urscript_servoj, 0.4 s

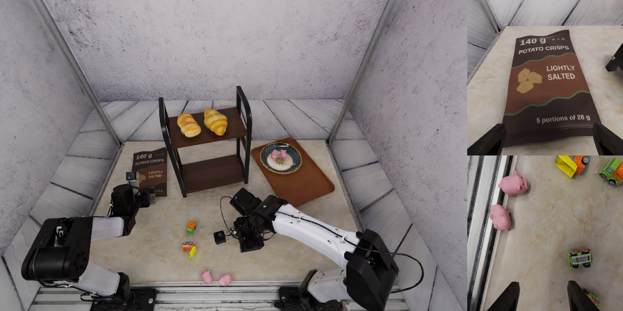R joints 48 77 55 -55 -14 -56, 154 -79 121, -2 33 -95, 97 25 6, 48. L joints 2 89 25 34 -5 -1, 388 333 86, 87 11 -48, 11 -99 -4, 87. Camera -130 -59 886, 66 0 -75, -1 -100 -1
servoj([0.8353, 1.3513, 0.9672, -0.9614, -0.2424, -0.9851]) # right
rq_move(114) # right
servoj([0.0343, 1.5518, 0.4426, 0.5954, -0.0861, -0.0108]) # left
rq_move(0) # left

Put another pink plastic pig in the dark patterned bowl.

servoj([1.0258, 1.4475, 1.0083, -1.0095, -0.2514, -0.9928]) # right
rq_move(113) # right
